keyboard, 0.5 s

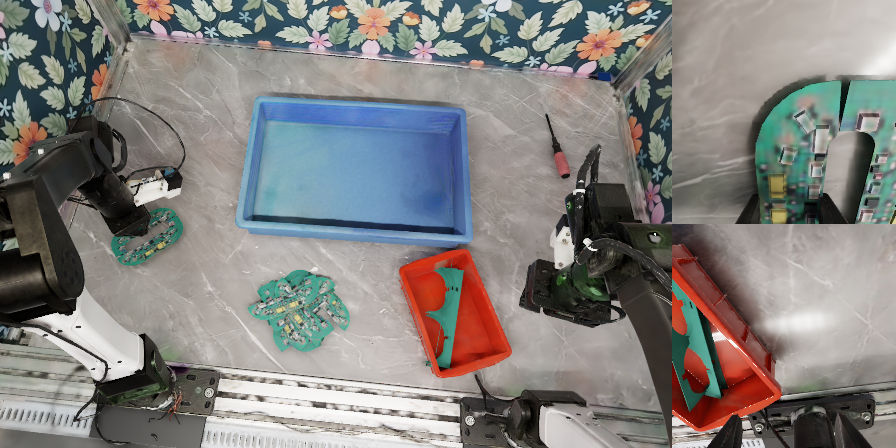R 324 670 149, 0 100 -1, 96 0 -26, 49. L -367 807 332, 1 100 -3, 59 -3 -81, 32. Camera 824, 2 92 38, 100 -2 0

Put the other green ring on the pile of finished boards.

L> a1 r15 w2 x7
